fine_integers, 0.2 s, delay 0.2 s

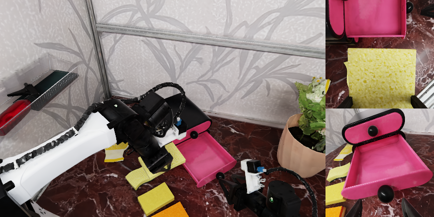R 302 -79 123, 65 69 -31, 64 -72 -26, 52. L 250 133 228, 28 -29 -91, -70 -71 1, 62. Camera -110 29 760, 72 20 -66, 27 -96 0
30178,-7866,12290,-20699,-5687,-13274,5168,24988,13344,22804,27058,-11083,5687,6171

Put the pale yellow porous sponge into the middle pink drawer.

29757,-8290,10519,-20169,-5108,-13273,5234,24996,13339,22821,27056,-11082,5695,5760
